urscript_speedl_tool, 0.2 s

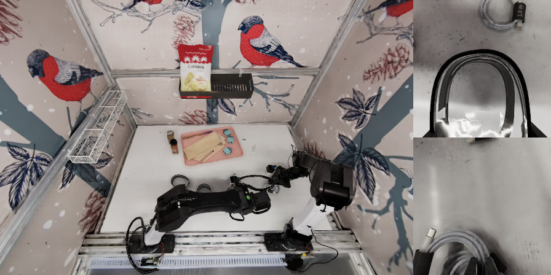R 343 851 402, -60 80 3, 14 7 99, 7. L 132 801 279, 1 91 41, 99 -7 12, 72. Camera 887, 0 76 65, 100 1 0

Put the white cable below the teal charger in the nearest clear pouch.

speedl(in_tool([0.000, 0.002, 0.000, -0.01, 0.02, 0.00]), a=5) # right
rq_move(250) # right
speedl(in_tool([-0.009, 0.113, 0.052, -0.10, 0.02, 0.06]), a=5) # left
rq_move(70) # left
